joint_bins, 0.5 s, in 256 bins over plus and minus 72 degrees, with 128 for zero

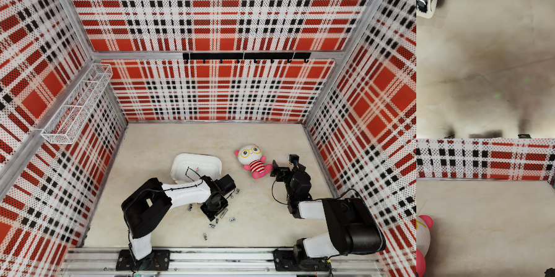R joints 3 85 16 57 5 -1, 379 -305 116, 97 -6 -22, -5 -100 4, 87. L joints -55 105 64 -43 6 -96, 180 16 17, -3 -15 -99, 66 -75 9, 41. Camera -114 51 886, 64 0 -77, 0 -100 0

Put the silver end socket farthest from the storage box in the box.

128 128 128 128 128 128 255 128 128 128 128 128 128 0
